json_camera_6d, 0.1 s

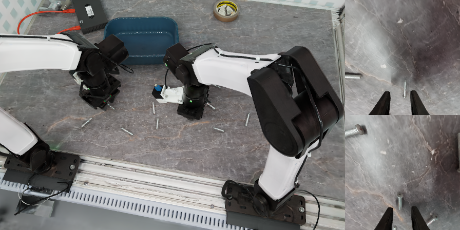R 57 -6 770, 2 42 91, 29 -87 40, 24. L -199 -34 785, -1 44 90, 62 -70 35, 29. Camera 728, -1 -42 -91
{"right": {"position": [0.057, -0.006, 0.770], "rotation": [-0.957, -0.257, 0.137, 0.290, -0.870, 0.399], "gripper": 0.024}, "left": {"position": [-0.199, -0.034, 0.785], "rotation": [-0.786, -0.559, 0.262, 0.618, -0.705, 0.349], "gripper": 0.029}}

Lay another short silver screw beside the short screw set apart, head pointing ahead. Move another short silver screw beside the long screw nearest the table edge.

{"right": {"position": [0.058, 0.004, 0.785], "rotation": [-0.955, -0.262, 0.140, 0.296, -0.869, 0.397], "gripper": 0.025}, "left": {"position": [-0.193, -0.030, 0.804], "rotation": [-0.776, -0.571, 0.270, 0.631, -0.704, 0.326], "gripper": 0.028}}
